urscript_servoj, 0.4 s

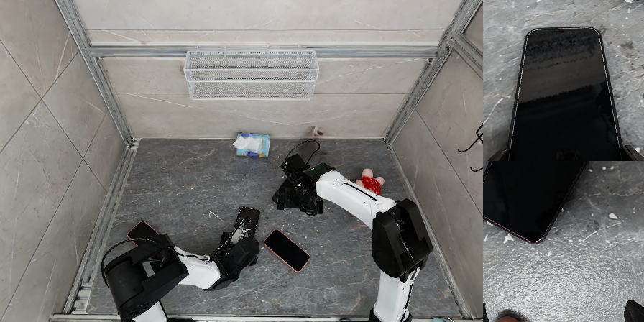R joints 31 111 87 -55 6 35, 364 -113 79, 21 1 -98, -9 -100 -3, 91. L joints -55 95 28 21 -32 -25, 273 73 23, 77 -17 -62, -25 -97 -5, 74. Camera -108 68 899, 63 1 -77, 1 -100 0
servoj([0.5326, 1.9430, 1.5127, -0.9556, 0.1040, 0.6046]) # right
rq_move(0) # right
servoj([-0.9639, 1.6663, 0.4930, 0.3694, -0.5630, -0.4401]) # left
rq_move(48) # left

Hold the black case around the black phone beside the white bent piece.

servoj([0.6538, 2.1248, 1.7655, -1.1670, 0.0763, 0.8084]) # right
servoj([-1.0084, 1.7075, 0.4604, 0.5196, -0.6152, -0.4587]) # left
rq_move(98) # left
